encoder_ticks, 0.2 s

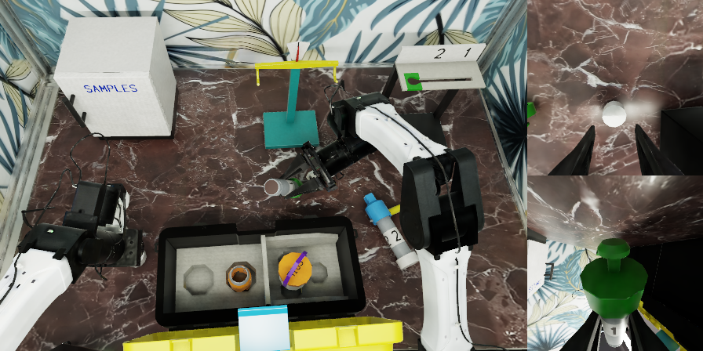R joints 15 133 105 -83 -66 56, 342 -50 109, -39 84 -37, -86 -47 -18, 32. L joints -10 68 40 -44 -1 -10, 233 264 65, 28 -4 -96, -1 -100 4, 52. Camera -3 -2 843, 45 0 -89, -1 -100 0
2224,3567,3248,1108,1301,2685,32,1929,2822,2501,1543,2037,1929,52

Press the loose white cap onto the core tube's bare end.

2224,3567,3248,1108,1301,2685,15,1931,2844,2504,1543,2039,1925,58
